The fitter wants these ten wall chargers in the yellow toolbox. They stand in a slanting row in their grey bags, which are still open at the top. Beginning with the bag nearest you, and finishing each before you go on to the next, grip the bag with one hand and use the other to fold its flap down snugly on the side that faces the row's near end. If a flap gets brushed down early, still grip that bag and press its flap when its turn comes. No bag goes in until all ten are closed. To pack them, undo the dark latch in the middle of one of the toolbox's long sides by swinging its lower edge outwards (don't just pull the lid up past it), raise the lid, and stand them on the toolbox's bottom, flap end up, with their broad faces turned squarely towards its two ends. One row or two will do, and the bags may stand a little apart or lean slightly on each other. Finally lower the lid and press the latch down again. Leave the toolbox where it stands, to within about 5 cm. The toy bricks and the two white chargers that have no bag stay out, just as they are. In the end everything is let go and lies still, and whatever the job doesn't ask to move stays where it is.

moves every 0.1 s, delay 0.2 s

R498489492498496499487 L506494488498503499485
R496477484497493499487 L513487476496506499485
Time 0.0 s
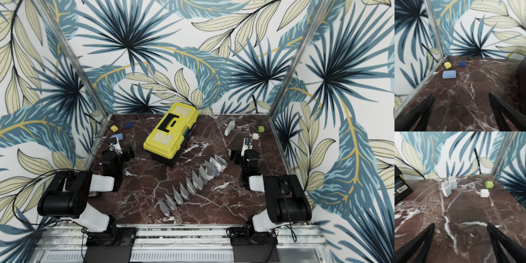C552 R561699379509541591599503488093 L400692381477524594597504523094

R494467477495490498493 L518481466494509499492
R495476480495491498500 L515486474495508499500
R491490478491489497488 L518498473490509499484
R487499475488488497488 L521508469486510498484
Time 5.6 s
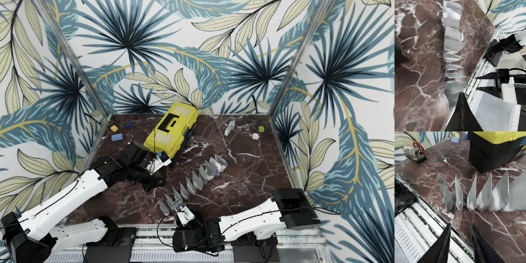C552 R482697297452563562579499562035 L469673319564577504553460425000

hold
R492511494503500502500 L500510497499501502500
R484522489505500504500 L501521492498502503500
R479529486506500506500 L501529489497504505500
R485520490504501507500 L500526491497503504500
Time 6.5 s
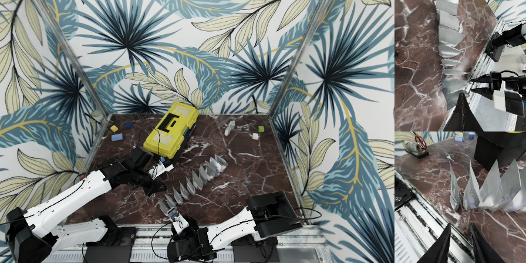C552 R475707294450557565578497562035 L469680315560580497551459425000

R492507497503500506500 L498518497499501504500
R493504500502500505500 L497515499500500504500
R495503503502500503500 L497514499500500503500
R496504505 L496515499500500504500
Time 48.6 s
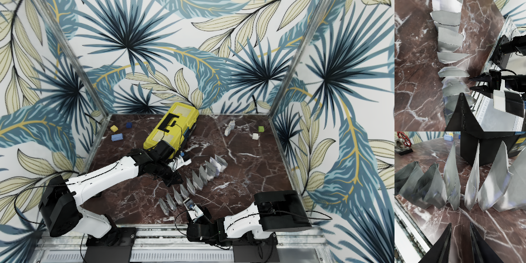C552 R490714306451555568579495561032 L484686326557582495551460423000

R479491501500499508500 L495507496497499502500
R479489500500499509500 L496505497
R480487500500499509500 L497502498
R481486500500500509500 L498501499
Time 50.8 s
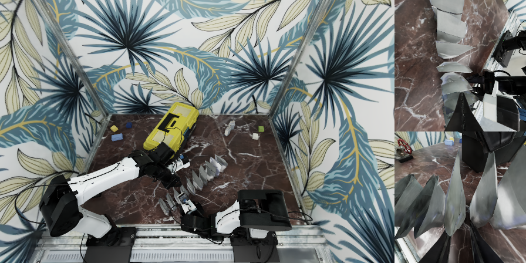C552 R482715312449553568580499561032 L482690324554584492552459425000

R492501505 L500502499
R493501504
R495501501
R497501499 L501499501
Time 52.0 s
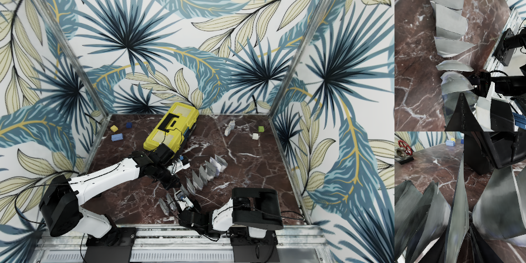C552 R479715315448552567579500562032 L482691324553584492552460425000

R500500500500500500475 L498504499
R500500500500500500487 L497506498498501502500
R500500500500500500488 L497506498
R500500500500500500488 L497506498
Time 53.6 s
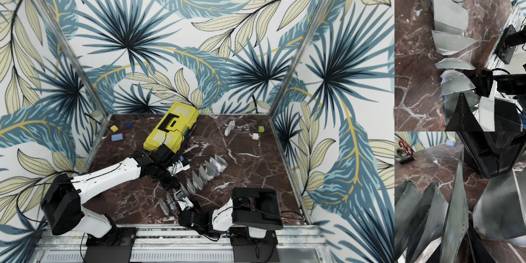C552 R479715315448552567579500562021 L481693323551585489551459425000

L487500489
L486496489503500498500
L490493494503500498500
L493498496502501499500
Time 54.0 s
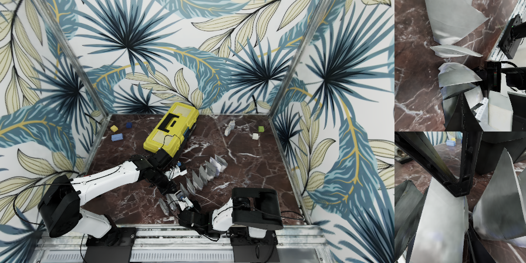C552 R479715315447552567578499562021 L476698318549586486552458425000

L495502497501502500500
L495505496
L498504498500502501500
L501503501
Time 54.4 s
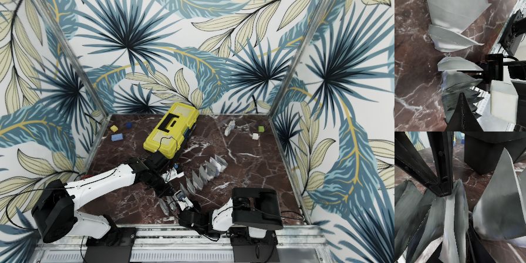C552 R479715315447552567578499562021 L473699316548586486552459425000

L503501503
L503502503500501500500
L503502504500501501500
R499500498 L503502504
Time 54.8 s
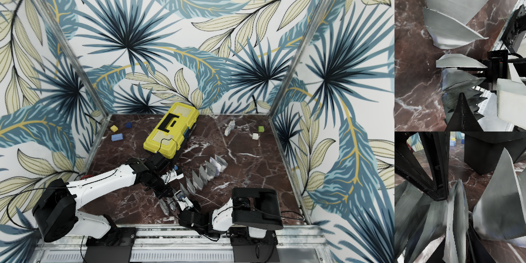C552 R479715315447552567578499562021 L473700316547587484551458425000

R496500497 L503500504
R497500497 L504497505
R498500498 L504496505
L504496505
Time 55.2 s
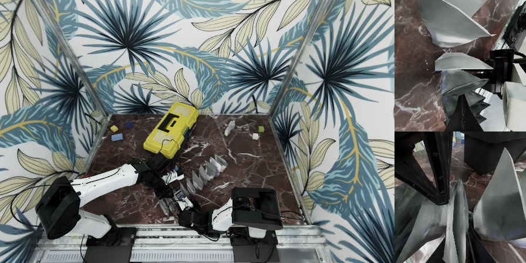C552 R478715315447552567579500562021 L473702315546587482552458426000

L504496505
L504496505
L504496505
L503496505
L502498504
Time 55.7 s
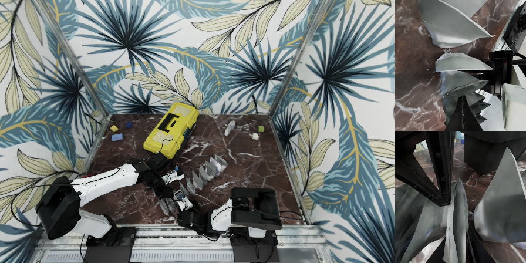C552 R478715315447552567579500562021 L473702316546587482552458426000

L501499503
hold
hold
hold
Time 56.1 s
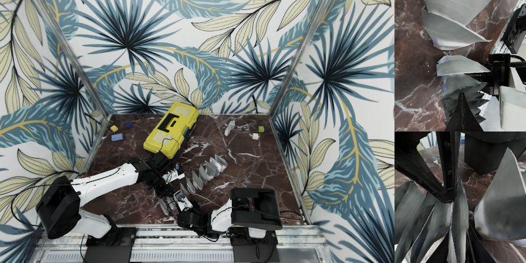C552 R478715314448552567579500561021 L474701316546587483551458425000

R500500500500500500514 L498497500
R500500500500500500513 L496494498502499498500
R500500500500500500510 L496481498505497495500
L496468497507495491500
R506498496 L500462499508494490500
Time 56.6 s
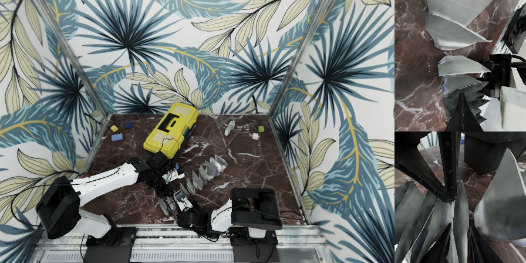C552 R478715314448552567579499561032 L473700317547587485551459424000

R512496492 L503465502505493492500
R518493486 L514477510501494495500
R523491484 L523482519500495497500
R522493487 L524487520499496499500
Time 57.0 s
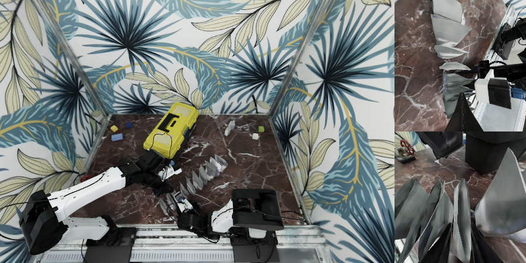C552 R479715312447552567578499562032 L474689318556582495550461422000

R523495488 L526494520
R525496488500502497500 L528496521498499500500
R531498499500502497500 L526499520
R535500511500503497500 L522501516
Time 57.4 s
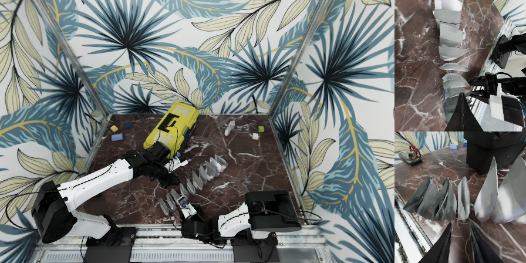C552 R482711306445551566578501563032 L482685326557582497551461424000

R535504518500503497500 L515501509498499500500
R527506519500502497500 L512501505
R519507515500499497500 L509502504498500500500
R513508512500498497500 L507504502
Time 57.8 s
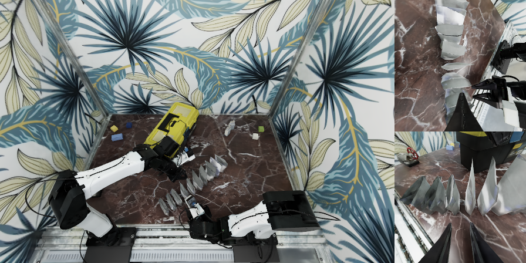C552 R492709309447551568580502560032 L489685332557582496552461424000

R507504507500497498500 L506503500
R500503504500496500500 L503502498
R496502503500497501500 L502502496498500500500
R494504504 L501503496
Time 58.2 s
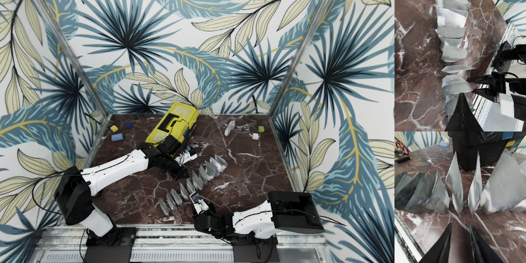C552 R495711312449552568580499560032 L491687333556583495552461424000

R494506504 L500504495498501501500
R493504505 L500506494
R492501504499498502500 L499506494
R493498502499498502500 L499505494
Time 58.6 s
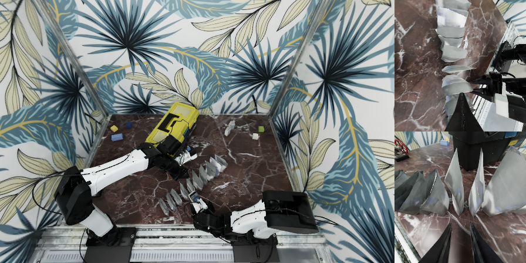C552 R494713313450553568580498560032 L491687333556583495552461424000

R494496501499498503500 L499505494
R495496501500498502500 L499505494
R496497501 L499505494
R496497501 L499505494
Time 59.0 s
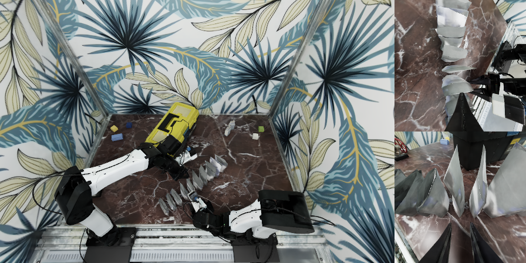C552 R493713314449553568580498561032 L491687333556583495552461424000

R497498501 L500504495
R498499500 L500502497
hold
hold
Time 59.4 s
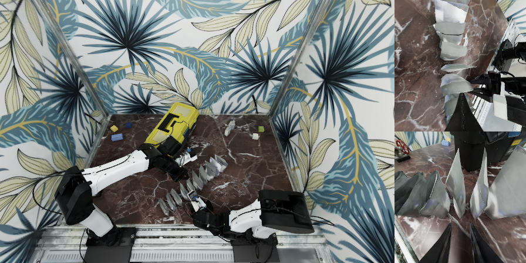C552 R493713314448553567579499562032 L490688332555583494552460424000

hold
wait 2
R496503506 L500502499499500500500
R492505511 L499503499
R489505513 L499504498498501501500
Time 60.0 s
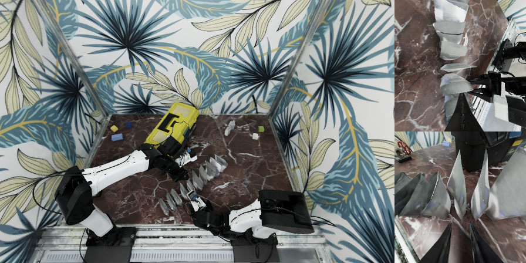C552 R492713314448552567579499562032 L490688332555583494552460424000

R487501509 L499504499
R487498507500498503500 L499503499
R489499506500498503500 L498502499
R492500506 L498502499
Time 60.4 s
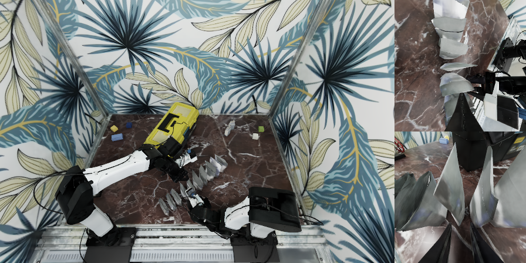C552 R490715318449553568579498561032 L490690331554584493552460425000

R492501505 L497503499
R491500506 L498502499
R492500505 L498501500
R495500503
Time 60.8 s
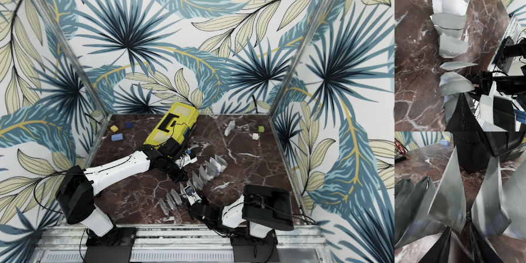C552 R488715320448553567579500561032 L489691330553584492552460425000

R497500500
L500498502
L500498502
L500498502
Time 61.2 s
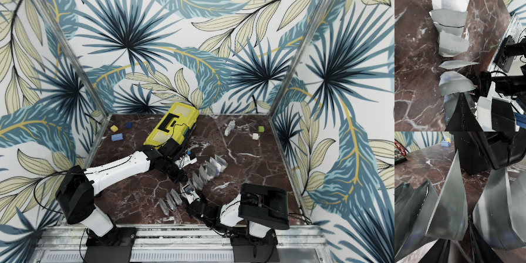C552 R486715321447552567579500562032 L489691330553584491552460425000

hold
R500500500500500499475 L499501499499501501500
R500500500500500500475 L498504498
R500500500500500499488 L497506498
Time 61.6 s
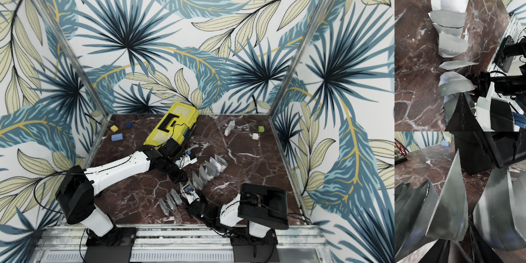C552 R486715321447552567579500562026 L490691330554584491551459424000

R501501500500500499488 L497506498
R501500500500500499488 L498505498
L499502500
hold
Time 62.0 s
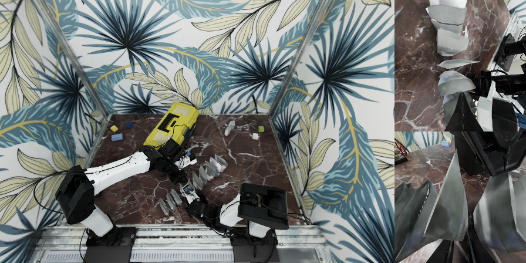C552 R486715321447552567578500562021 L489692329553584490551459424000

hold
L495506499498501502500
L491511497497501503500
L486512493497501504500
L483512488497501504500
L482508486498501503500
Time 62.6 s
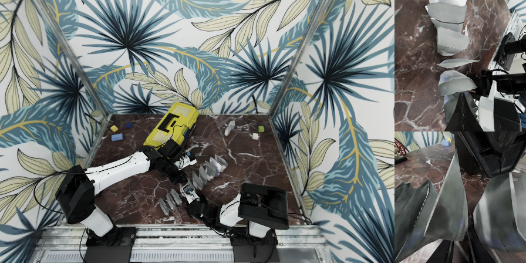C552 R486715321447553567578500562021 L488693329553584490550459424000

L481501485
L486496490
L489499492499500501500
L491503494
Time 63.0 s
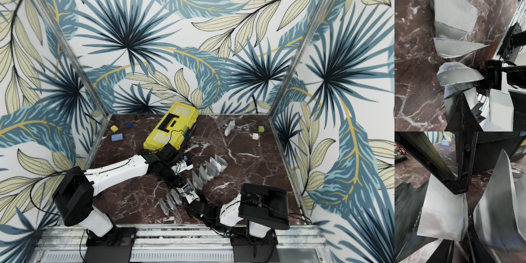C552 R486715321447553567578499562021 L483697325550586487551459424000

L490506493498501503500
L493506496498501503500
L497504500
L497504500
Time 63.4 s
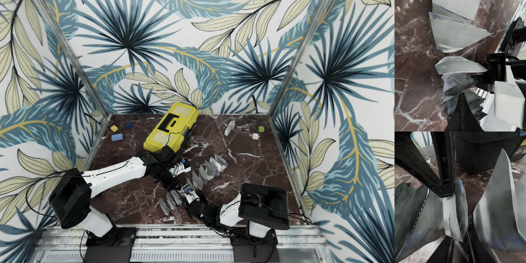C552 R486715321447553567578499562021 L481699323548586485551459424000

L498505501498500502500
L499506501498500502500
R499500498 L499506501498500502500
R496500496 L499503502
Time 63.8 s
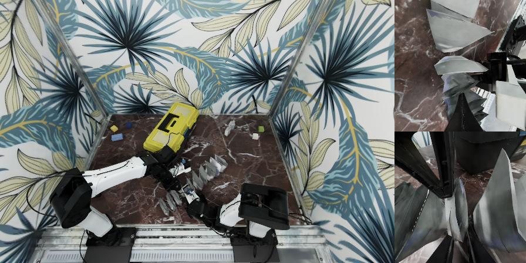C552 R486715321447553567578499562021 L481700323548587485550459424000

R497500497 L500501502
R497500498
R497500499
R497500499
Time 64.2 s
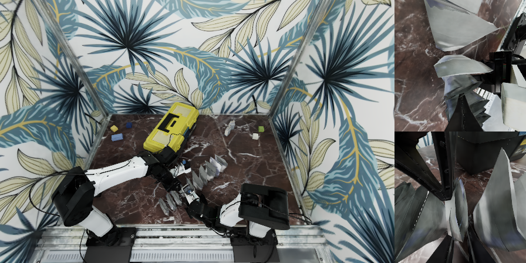C552 R486715321448553567579499562021 L481701323547587484550459424000

R497500499
R497500499 L500498502
R497500499 L500498502
R498500499 L500498501
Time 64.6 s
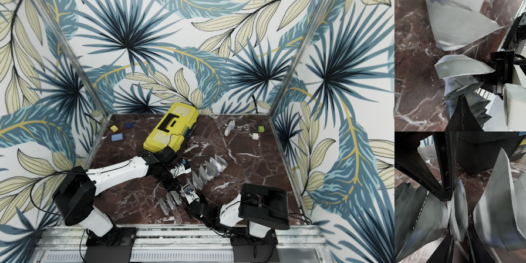C552 R486715321448553567579499562021 L481702323546587483551458424000

R498501499
R498501499
hold
hold
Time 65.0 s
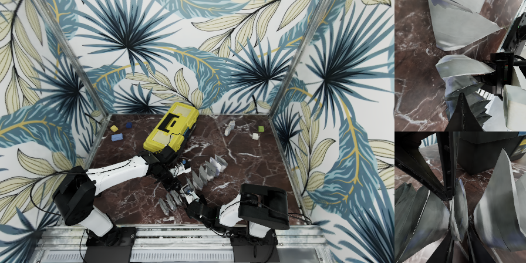C552 R486715321448553567579499561021 L480701323546587483551458425000

hold
R500500500500500501514 L500496498
R500500500500500501513 L500493496501499499500
R500500500500500501510 L500480496504497496500
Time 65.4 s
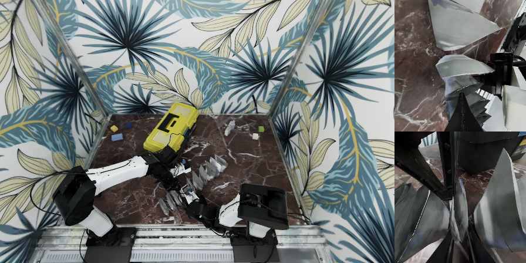C552 R486715321448553568579499561021 L480701323546587483551458425000

L499467496506495493500
R507498496 L502459500508494491500
R513497491 L505462502507494492500
R520494485 L515474511503495496500
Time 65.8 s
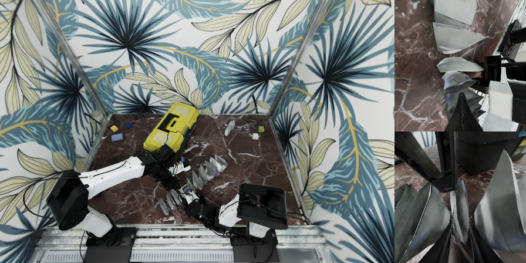C552 R485715321448552568579499561032 L481693324553584490550460423000

R524491482 L525481519501496498500
R523494486500502498500 L525488519
R525498488500503496500 L525498518
R528501489500504494500 L524502518498498502500
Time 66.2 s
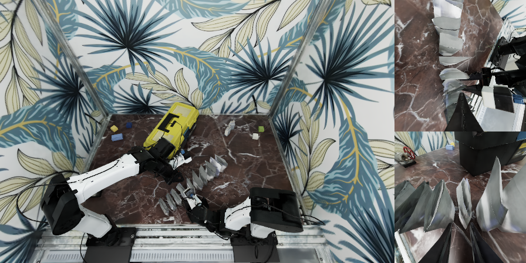C552 R488710314443550565576504564032 L488684330558581495550460423000

R535503499500504494500 L524504518
R539505511501505494500 L520505514
R539509517501505493500 L514506508
R531511517501502493500 L510506505
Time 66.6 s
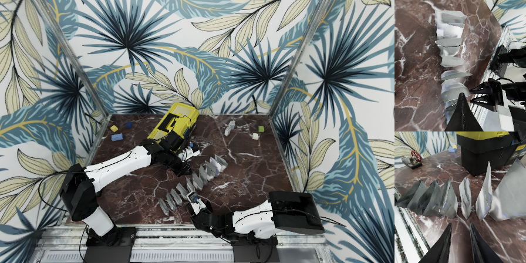C552 R492708311442549565577505564032 L495684336558581495550459424000

R522512514500499493500 L508506503
R517512512500498493500 L506507502
R511510506500497495500 L506506502
R504508503501497496500 L504506500500499502500
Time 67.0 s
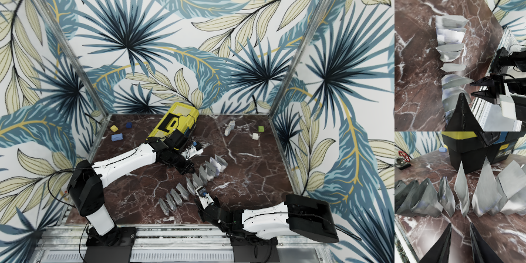C552 R500709317447551568580503560032 L498685338558582494551459424000

R500507503501498498500 L503505500
R498506505 L502506498
R497504506 L501507498500500502500
R495501507 L500508497
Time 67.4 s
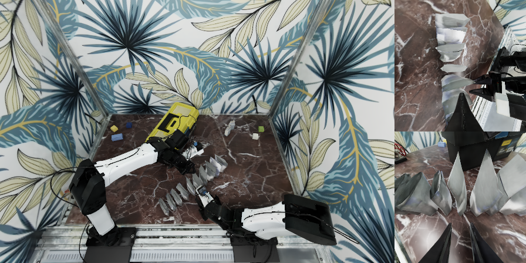C552 R501711318448553567579501561032 L498686338557582493551458425000

R495500506 L500509497
R496497505 L500509497
R497495504 L500509497
R498495504 L500509497
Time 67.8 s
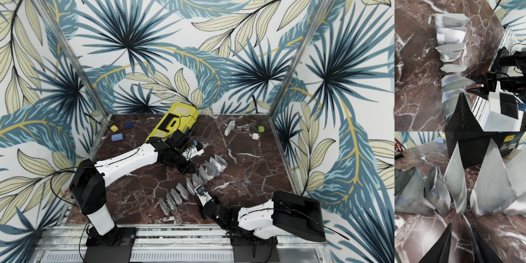C552 R500714319448554566579500562032 L498686338557582493551458425000

R499496504 L500509497
R500497504 L500509497
R500498502 L500508497
R499498501 L500506499
